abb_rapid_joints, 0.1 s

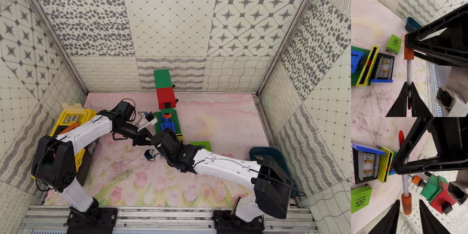R joints 60 87 62 -16 41 -83, 295 -9 208, 85 17 -51, 39 46 80, 39. L joints -20 98 71 -48 56 35, 274 55 175, -16 -85 -51, -84 -15 51, 7. Camera -120 -50 883, 60 2 -80, 2 -100 0
T_ROB_R: MoveAbsJ [60.4,86.5,61.8,-16.0,41.1,-82.7], vmax, fine, tool0;
T_ROB_R: g_MoveTo 39.3;
T_ROB_L: MoveAbsJ [-20.2,97.7,70.6,-47.7,56.5,35.1], vmax, fine, tool0;
T_ROB_L: g_MoveTo 7.4;

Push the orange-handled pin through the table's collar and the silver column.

T_ROB_R: MoveAbsJ [54.4,82.4,58.4,-13.7,22.9,-89.3], vmax, fine, tool0;
T_ROB_R: g_MoveTo 39.6;
T_ROB_L: g_MoveTo 0.0;
